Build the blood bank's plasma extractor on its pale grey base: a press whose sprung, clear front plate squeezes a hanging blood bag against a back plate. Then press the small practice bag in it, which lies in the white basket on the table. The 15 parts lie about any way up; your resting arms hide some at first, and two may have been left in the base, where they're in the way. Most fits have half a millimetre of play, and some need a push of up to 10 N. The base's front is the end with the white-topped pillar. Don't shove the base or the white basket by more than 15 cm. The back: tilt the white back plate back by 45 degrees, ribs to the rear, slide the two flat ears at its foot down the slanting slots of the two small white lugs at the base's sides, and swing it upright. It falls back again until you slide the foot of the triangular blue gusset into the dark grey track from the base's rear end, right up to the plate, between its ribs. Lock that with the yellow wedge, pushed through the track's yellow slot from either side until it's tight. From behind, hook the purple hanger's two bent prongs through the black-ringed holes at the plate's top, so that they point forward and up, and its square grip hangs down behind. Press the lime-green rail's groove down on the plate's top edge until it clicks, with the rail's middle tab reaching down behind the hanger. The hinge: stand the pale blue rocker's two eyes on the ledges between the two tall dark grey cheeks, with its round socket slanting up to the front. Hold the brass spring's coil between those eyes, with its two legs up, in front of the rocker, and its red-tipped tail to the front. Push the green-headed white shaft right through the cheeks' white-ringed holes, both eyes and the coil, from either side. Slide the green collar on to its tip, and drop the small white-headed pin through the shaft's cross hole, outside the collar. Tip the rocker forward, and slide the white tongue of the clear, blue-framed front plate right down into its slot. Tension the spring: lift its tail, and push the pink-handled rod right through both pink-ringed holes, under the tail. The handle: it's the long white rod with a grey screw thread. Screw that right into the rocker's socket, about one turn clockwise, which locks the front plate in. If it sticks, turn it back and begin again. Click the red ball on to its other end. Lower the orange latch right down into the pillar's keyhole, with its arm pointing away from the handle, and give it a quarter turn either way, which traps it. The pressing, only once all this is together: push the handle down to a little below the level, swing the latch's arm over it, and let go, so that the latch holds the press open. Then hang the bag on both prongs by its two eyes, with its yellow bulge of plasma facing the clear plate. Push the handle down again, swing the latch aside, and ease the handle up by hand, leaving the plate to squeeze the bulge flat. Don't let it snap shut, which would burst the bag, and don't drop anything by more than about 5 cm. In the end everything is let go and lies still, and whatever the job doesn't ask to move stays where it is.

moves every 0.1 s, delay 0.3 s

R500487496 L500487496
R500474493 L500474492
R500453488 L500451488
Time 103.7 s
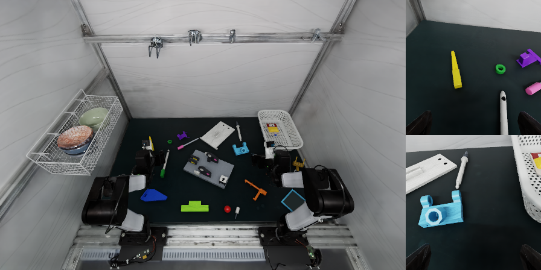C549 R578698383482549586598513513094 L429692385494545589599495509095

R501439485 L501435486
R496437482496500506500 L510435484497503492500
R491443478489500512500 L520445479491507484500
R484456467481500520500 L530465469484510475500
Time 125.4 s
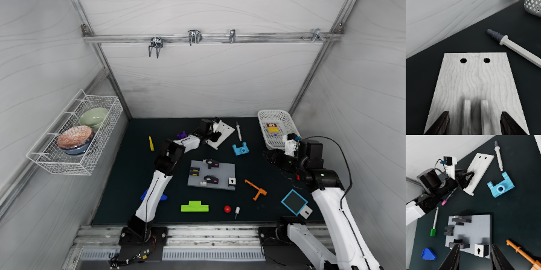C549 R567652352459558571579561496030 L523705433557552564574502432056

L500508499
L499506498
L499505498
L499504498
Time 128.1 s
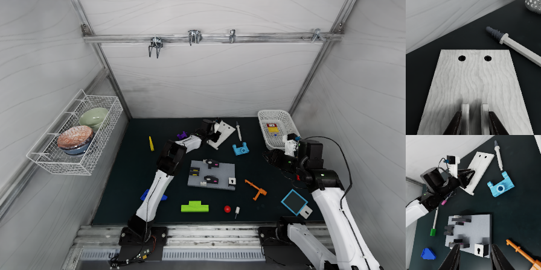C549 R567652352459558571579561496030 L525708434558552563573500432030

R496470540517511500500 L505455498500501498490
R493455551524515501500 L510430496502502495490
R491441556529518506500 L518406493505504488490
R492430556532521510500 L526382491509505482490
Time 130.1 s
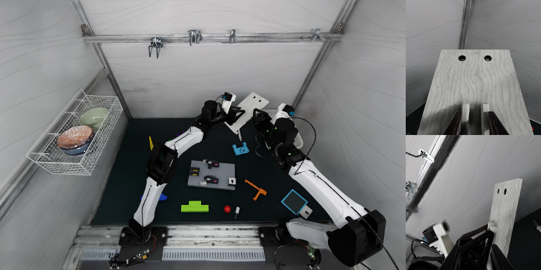C549 R557619387486503599564576507030 L549636409592498538537479410030

R500502500 L492447487508500493490
R500503500 L492447488508500493490
R500503500 L493450488508500493490
R500503500 L494459491507500494490
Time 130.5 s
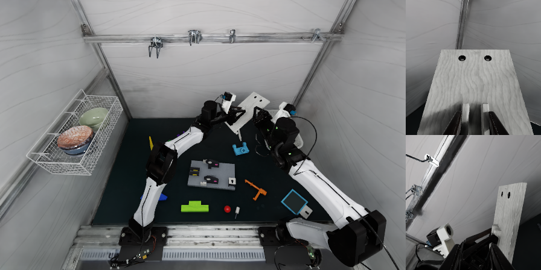C549 R557617387486501599563577509030 L549635408593497537536479409030

R500503500 L497473495505500496490
R500503500 L499489499
R500503500 L501502502
R500503500 L501509503
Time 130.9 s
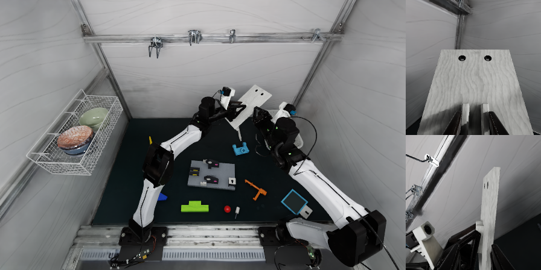C549 R557617387486501599563577509030 L547623405593489536534483408030

R500503500 L501508503
R500503500 L502509503
R500503500 L502508503
R500503500 L501508502
R500503500 L501508502
R500503500 L501507502
R500503500 L501506502
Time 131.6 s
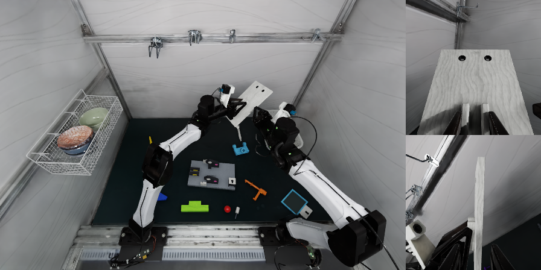C549 R557617387486501599563577509030 L547620404592487536534484407030

R500503500 L501506502
R500502500 L501505502
R500502500 L501505502
L501505502
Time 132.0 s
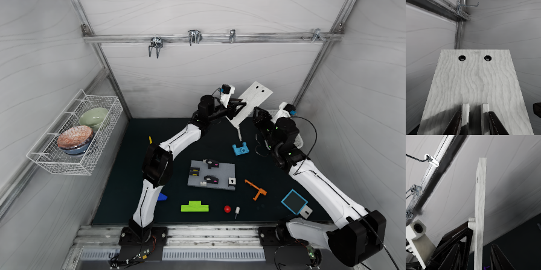C549 R557617387486501599563577508030 L547621405592488536534484407030

L501504502
L501504502
L501504502
L501504501
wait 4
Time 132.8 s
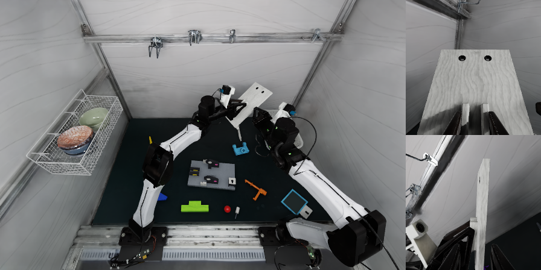C549 R557618387486501599564577508030 L547622405592488536534483408030

R498500512
R496500521
R497498522
R498487520503500502500
R499477516506500503500
R499474516507500503500
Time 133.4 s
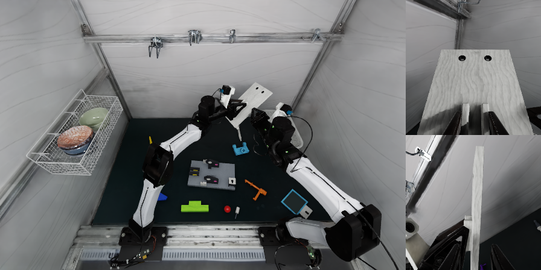C549 R556622390486506599565576505030 L547622405592488536534483408030

R499478513506500503500
R500481512506500503500
R500481510506500503500
R500480511506500503500
